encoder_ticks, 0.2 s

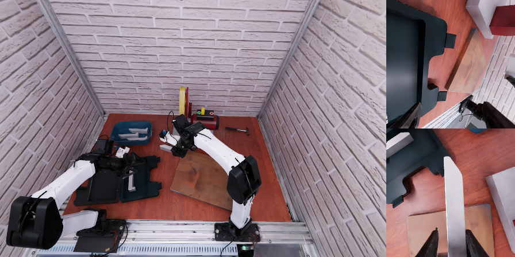R joints 39 104 96 -59 -11 -28, 313 -11 179, 16 38 -91, 93 -37 1, 31. L joints -3 69 42 -37 43 -38, 249 174 130, 27 -71 -65, 30 -58 75, 75. Camera -132 -80 887, 65 -1 -76, 2 -100 3
2490,3228,3137,1373,1926,1734,31,2016,2832,2522,1622,2542,1613,75

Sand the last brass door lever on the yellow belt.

2499,3217,3137,1384,1902,1714,0,2003,2760,2396,1951,2630,1421,75
